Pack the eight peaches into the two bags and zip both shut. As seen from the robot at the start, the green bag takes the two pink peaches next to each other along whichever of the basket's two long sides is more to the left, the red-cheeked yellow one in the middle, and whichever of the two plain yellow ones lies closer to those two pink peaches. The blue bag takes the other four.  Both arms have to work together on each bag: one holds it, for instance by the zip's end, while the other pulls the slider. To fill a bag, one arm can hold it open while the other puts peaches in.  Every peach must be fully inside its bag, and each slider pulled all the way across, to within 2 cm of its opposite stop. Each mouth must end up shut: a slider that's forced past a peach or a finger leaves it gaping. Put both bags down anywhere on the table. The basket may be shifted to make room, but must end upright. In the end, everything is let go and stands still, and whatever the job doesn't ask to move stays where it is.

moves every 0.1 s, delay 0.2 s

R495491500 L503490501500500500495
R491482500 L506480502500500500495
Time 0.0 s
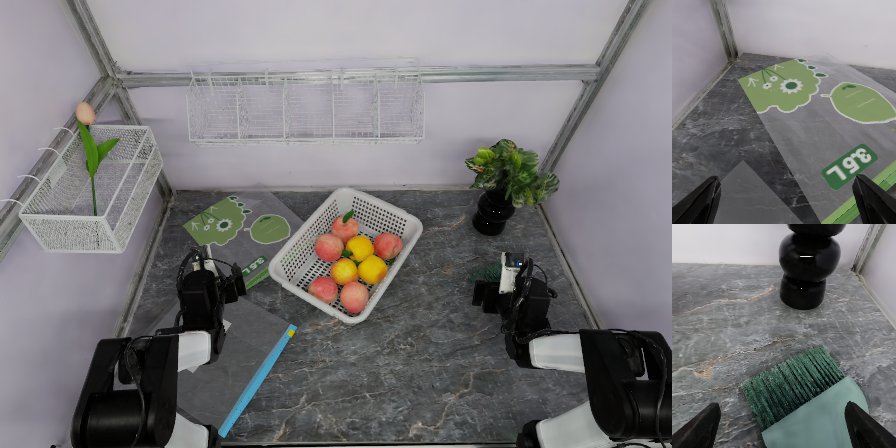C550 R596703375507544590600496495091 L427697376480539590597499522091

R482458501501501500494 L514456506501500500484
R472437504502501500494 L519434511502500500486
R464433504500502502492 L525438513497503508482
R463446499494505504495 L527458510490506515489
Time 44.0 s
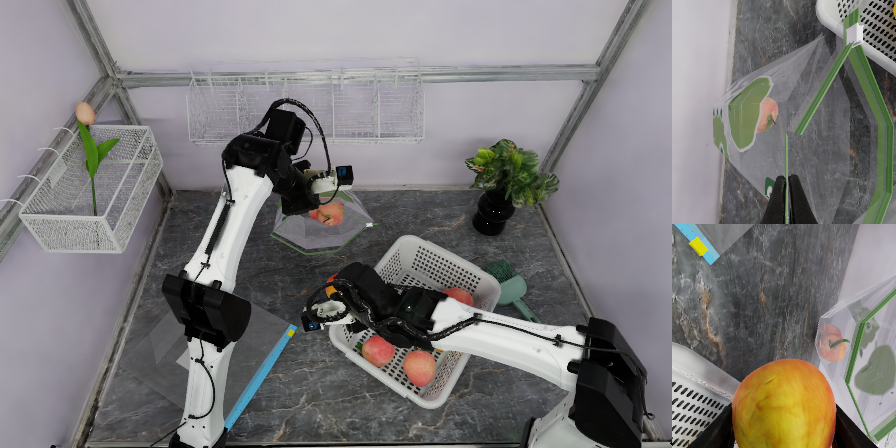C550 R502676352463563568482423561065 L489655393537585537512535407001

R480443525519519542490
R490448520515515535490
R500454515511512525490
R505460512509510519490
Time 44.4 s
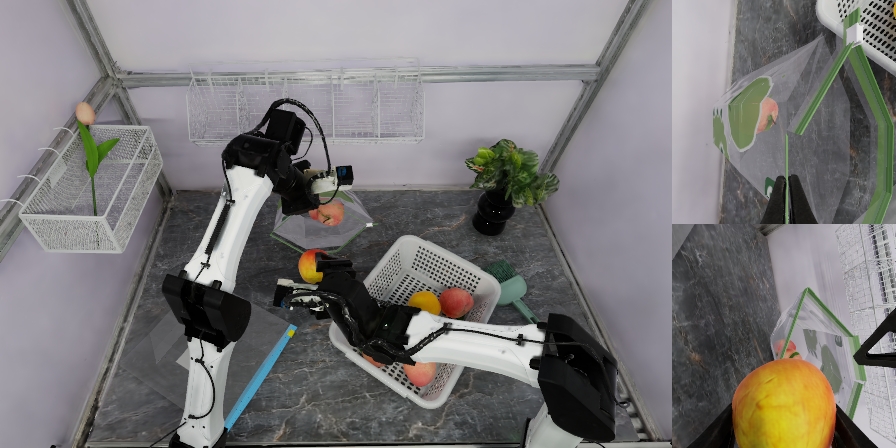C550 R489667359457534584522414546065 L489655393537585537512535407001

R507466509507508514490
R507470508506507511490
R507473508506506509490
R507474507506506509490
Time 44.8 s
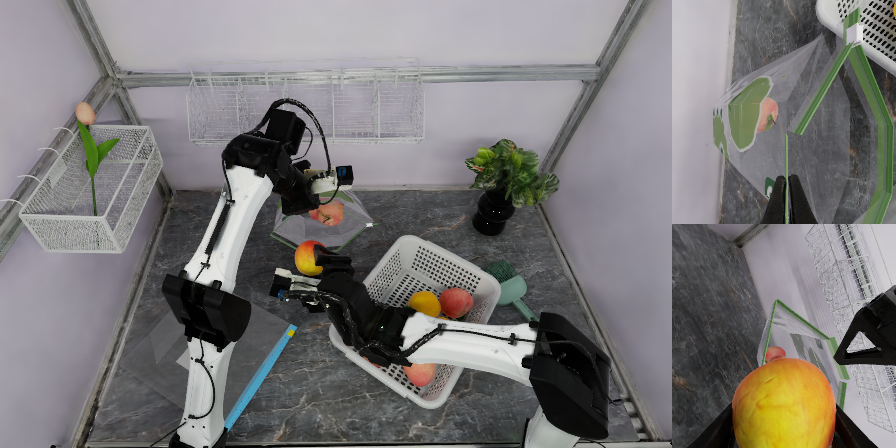C550 R488663360457525587533415541065 L489655393537585537512535407001

R506476506505505508490
R505480505504504506490
R504485503502502504490
R503487502502501503490
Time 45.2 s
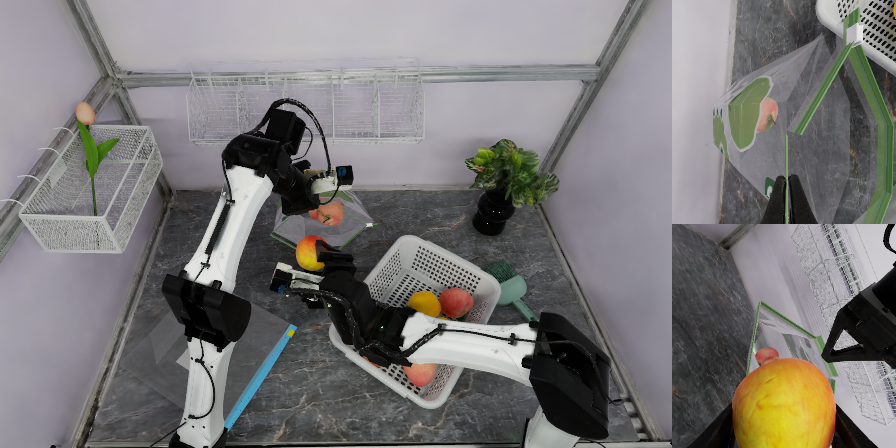C550 R489660361459521589538416537065 L489655393537585537512535407001

R502489501
R502490501
R501492501
R501493500
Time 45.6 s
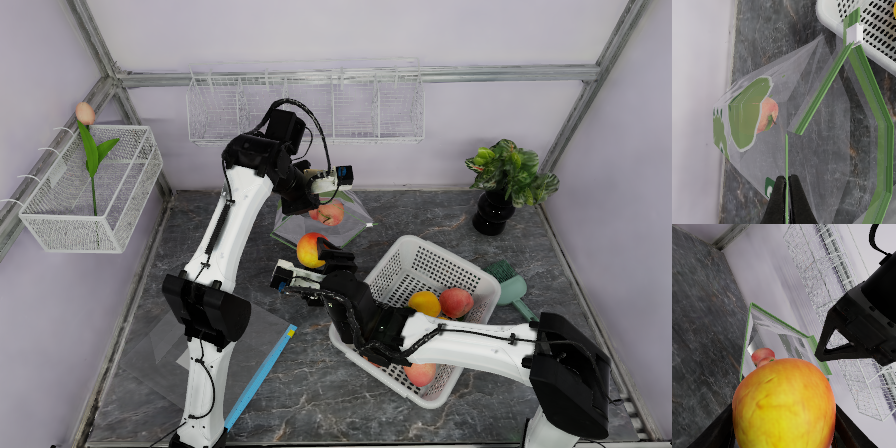C550 R489659362460519590541416535065 L489655393537585537512535407001

R500496499
hold
hold
R500502500
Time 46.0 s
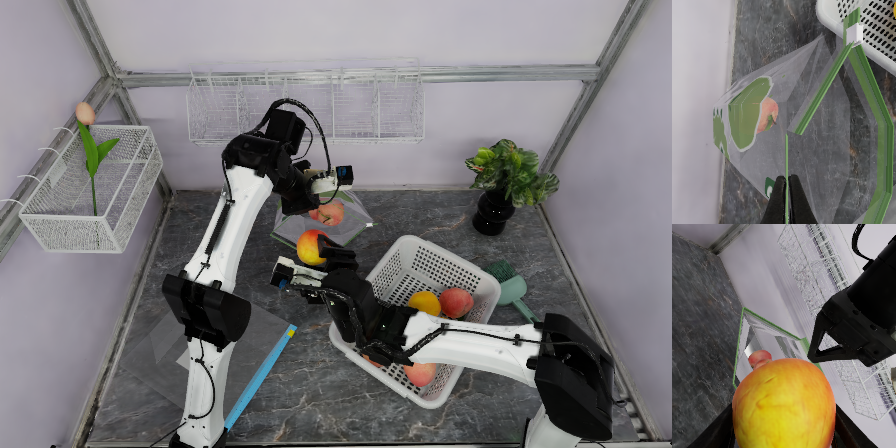C550 R489656362460517590542416535065 L489655393537585537512535407001

R499503500
R499503500
R499503500
R499502500
R499502500
R499502499
R499502500
R500507507
R501511514
R502521527
R502532538
R498544539497500498490
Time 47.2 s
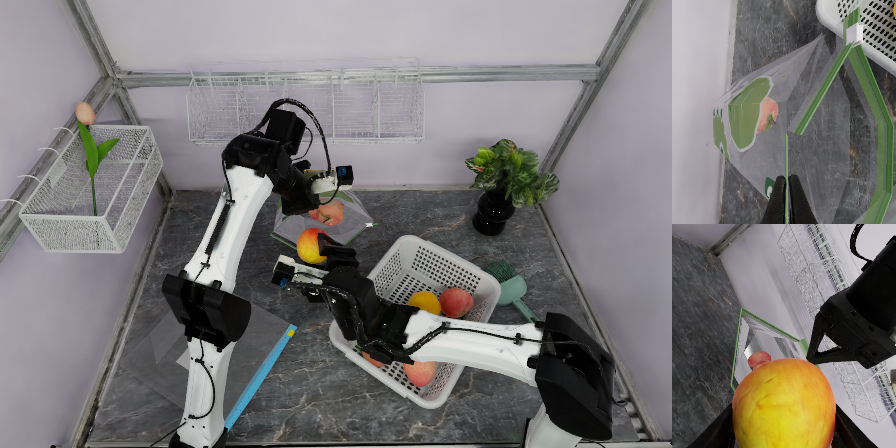C550 R490656363459517590543416535065 L489655393537585537512535407001

R494547533496499497490
R491539526495498498490
R491532525494498499490
R493528527492499498490
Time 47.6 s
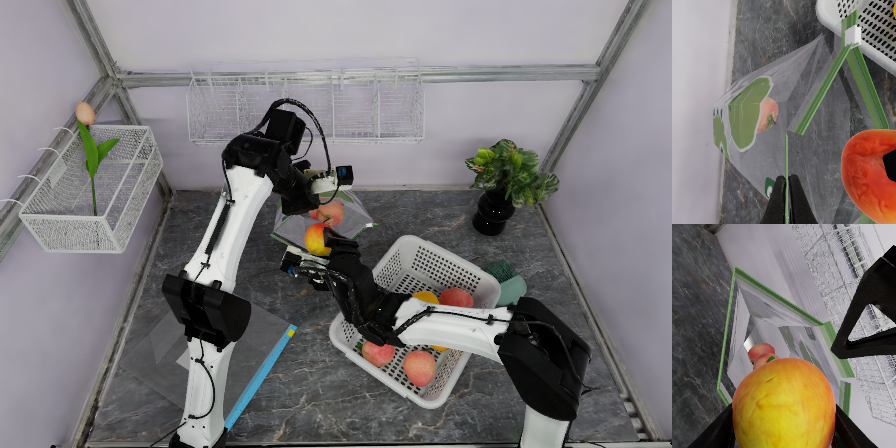C550 R491667375462521590540416536065 L489655393537585537512535407001

R495530529489499497490
R497534526486499495490
R498539522485499493490
R499539515486499493490
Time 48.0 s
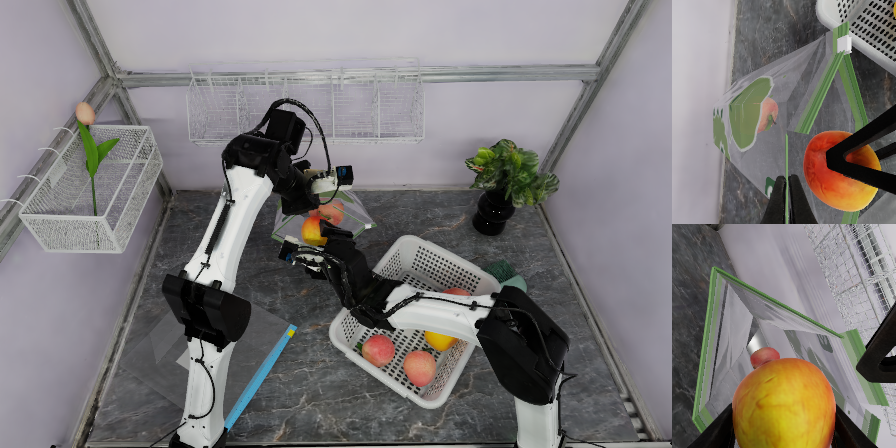C550 R489670384461524589540418540065 L489655393537585537512535407001

R499538509488500494490
R500534503491500495490
R500529501493500496490
R500525501494501497522
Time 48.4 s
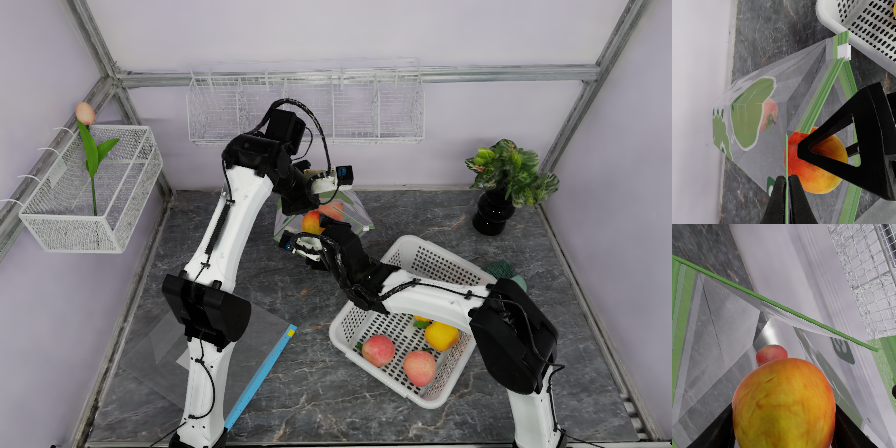C550 R489673389461532586537420547065 L489655393537585537512535407001

R501523502495501497522
R501523502495501497517
R501523502495501497500
R501521501495501498500
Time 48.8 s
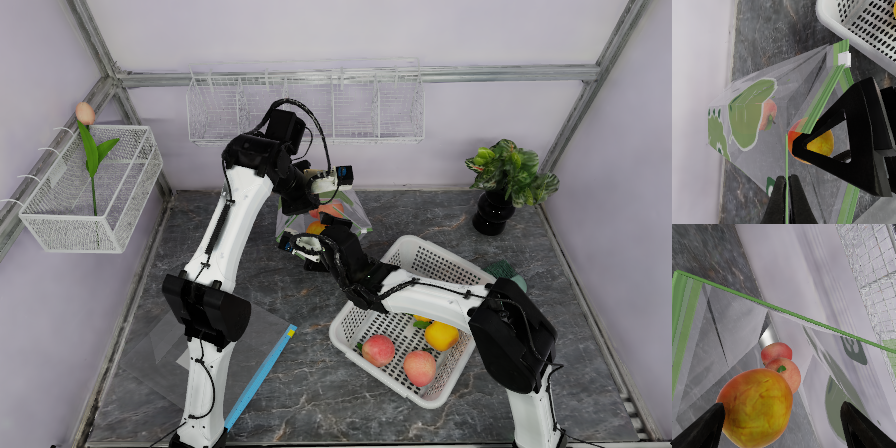C550 R489675389461534586536420548085 L489655393537585537512535407001

R502514501497501499500
R504502495 L500498500503500500500
R506494489 L500496500505500500500
R512486474 L499491501508500500500
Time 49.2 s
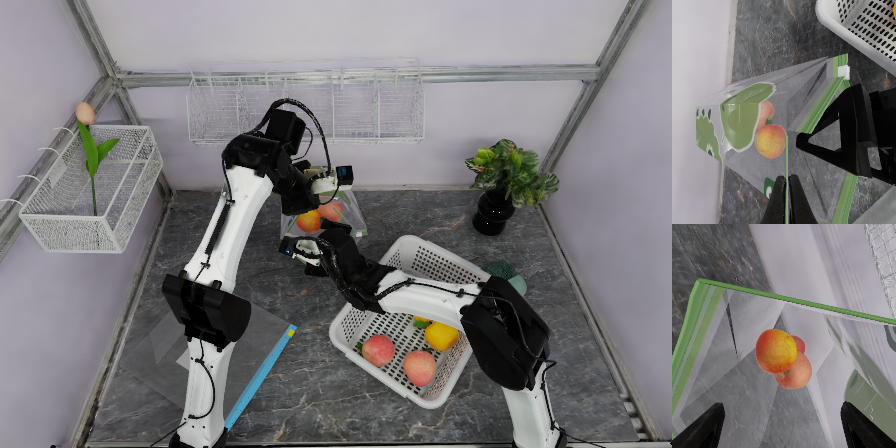C550 R489680389462538584535421551085 L489656393537585537512535407001

R518478461 L500481503512500500500
R523460450 L500478504512499500500
R522448443504500503500 L500481504510499500500
R534455445497502500500 L500485504507500500500
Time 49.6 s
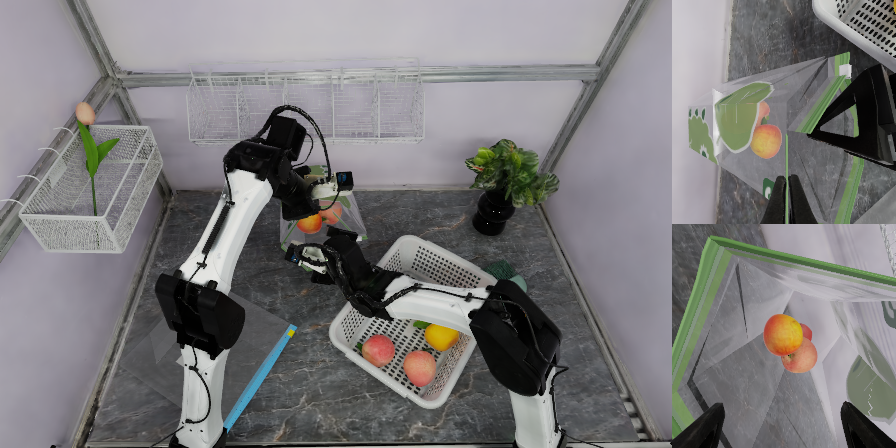C550 R493682383464542583533422553085 L489657392536585538512536408001

R547469450490504496500 L500490503505500500500
R567491460478509491500 L499491502504500500500
R580510465468511487500 L499492501504500500500
R588523466460514486500 L499493500
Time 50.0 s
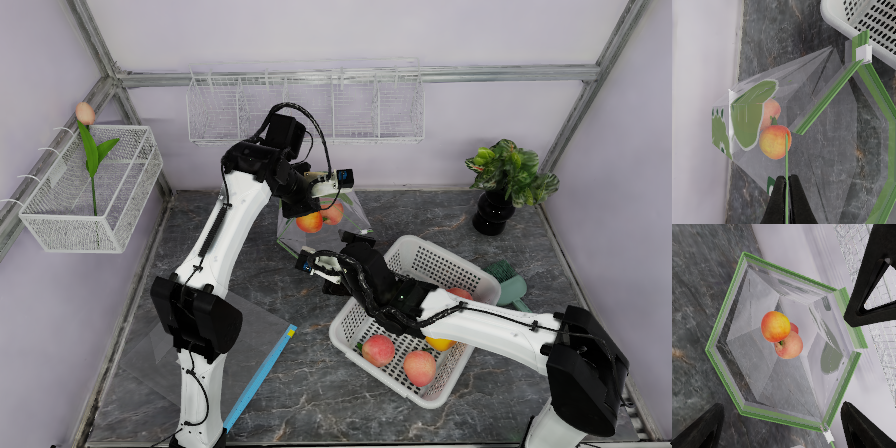C550 R502666368462543582535425556085 L489655393536583542512541409001

R592524467455516487500 L500495499
R591521460453517491500 L500497500
R589519454451518493500
R577525454455517496500
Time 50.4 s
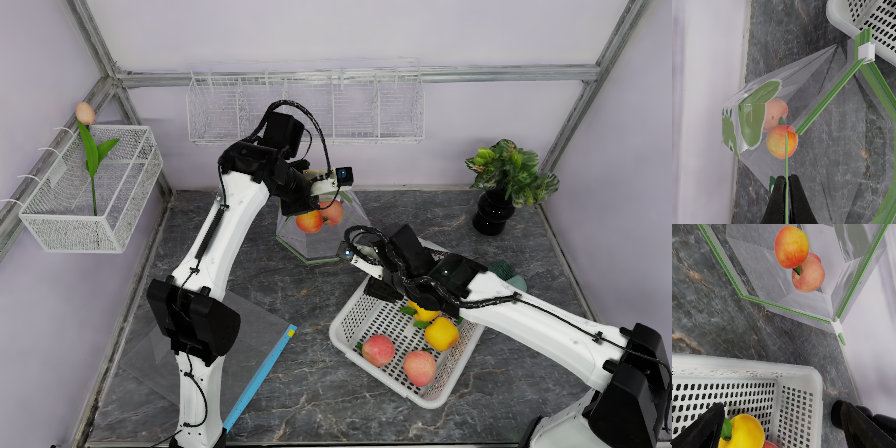C550 R526669363480572566539444573085 L489653393536582545512544411001

R563529457459515497500
R537538465471508498500
R516542476481503499500
R503536484490499500500
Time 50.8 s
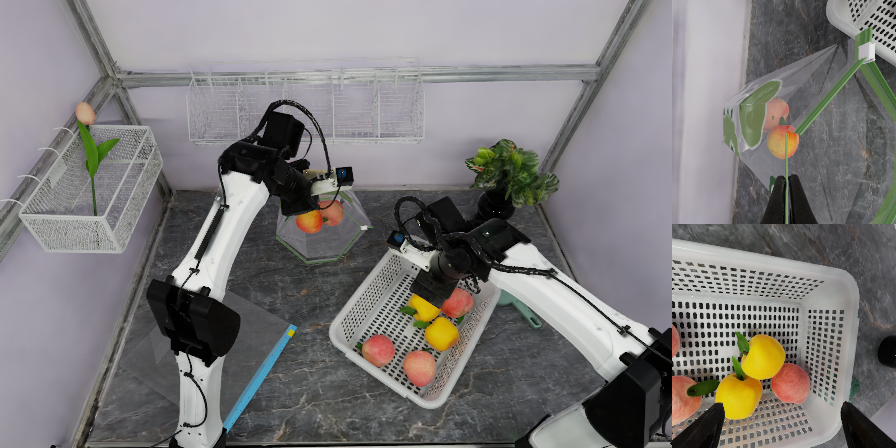C550 R551674357495593536555473579085 L489653393536582545512544411001

R499528489494498500500
R497515495498498501500
R497508497
R499506495
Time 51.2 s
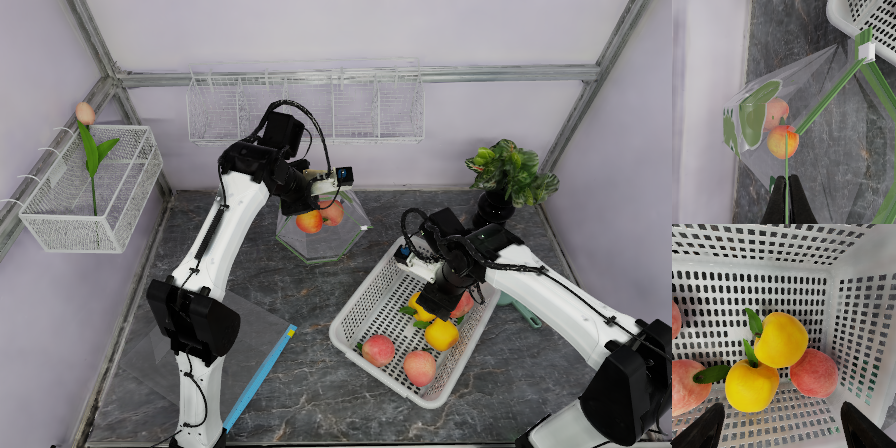C550 R554684353496597524557482580085 L489653393536582545512544411001

R500506494
R501506493498498499500
R501506492498498499500
R501505494
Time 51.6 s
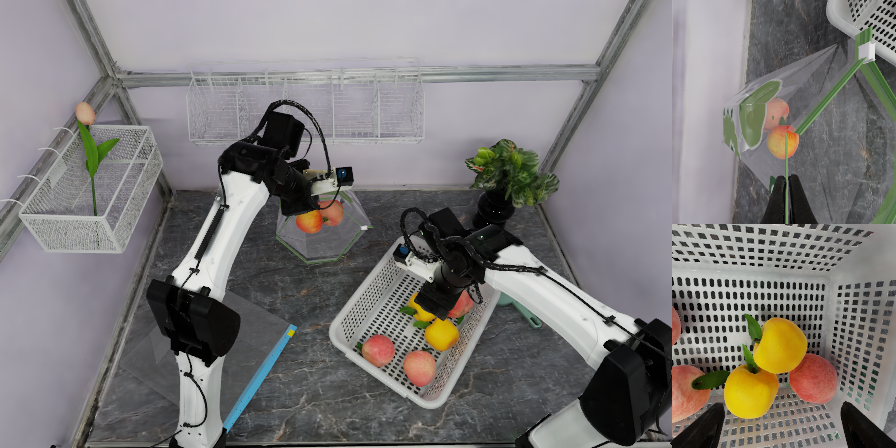C550 R553684353495597525557482580085 L489653393536582545512544411001

R501502496
R500498498
R499497499
R500498499 L501502500
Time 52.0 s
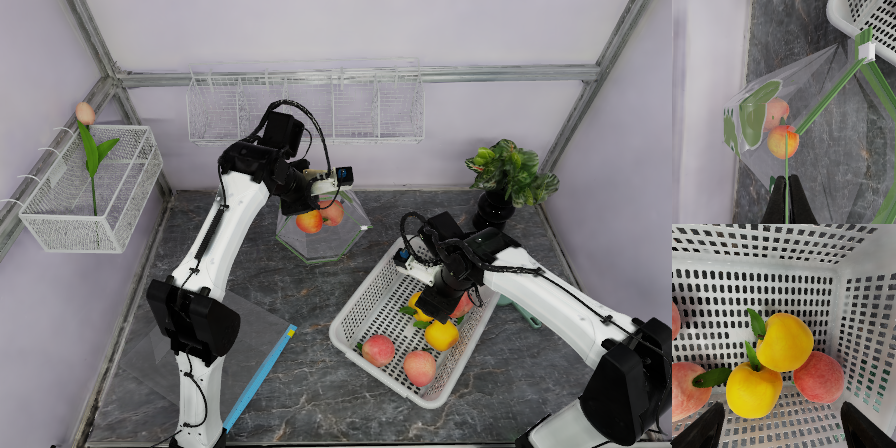C550 R554686352496597523556483581085 L489653393536581545512544411001

R500498499 L501502500
R500498499 L500502500
R500497499 L500502500
R499498499 L501503500
L501502500
L500502500
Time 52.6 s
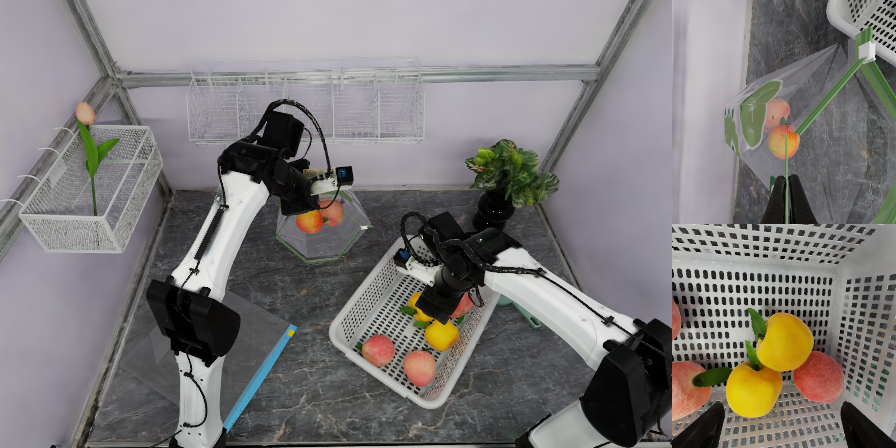C550 R554686352496597523556483581085 L489652393536581545512544411001

L500502500
L500502500
L501502500
L500502500
L500502500
L500502500
L500502500
L500502500
R499510504 L500502500
R498520507 L501502500
R497534512 L500502500
R495544517 L500502500
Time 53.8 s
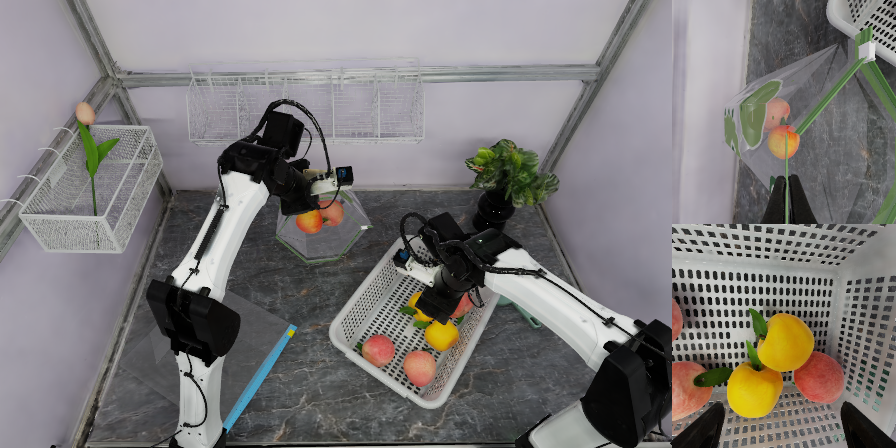C550 R553686352495597524556483581085 L489652393536581545512544411001

R494547519 L500502500
R494545520
R495537519
R495532519503500502500
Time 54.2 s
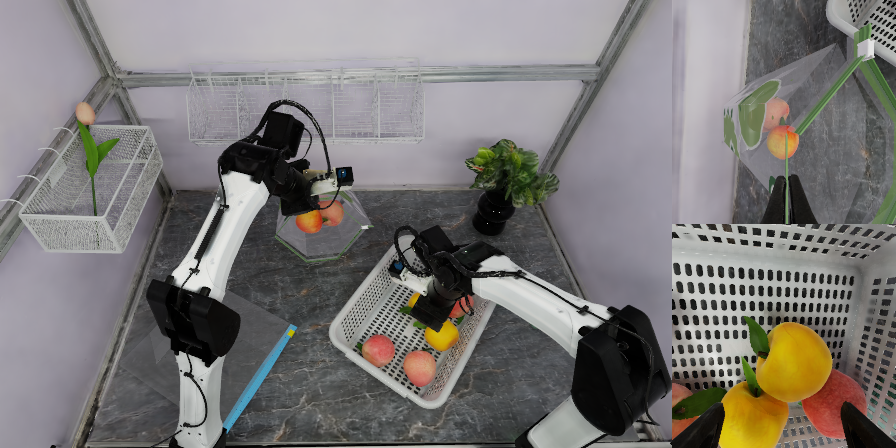C550 R552699353497598522555484582085 L489653393536582545512544411001

R497525516
R499521513
R501516508
R502511506
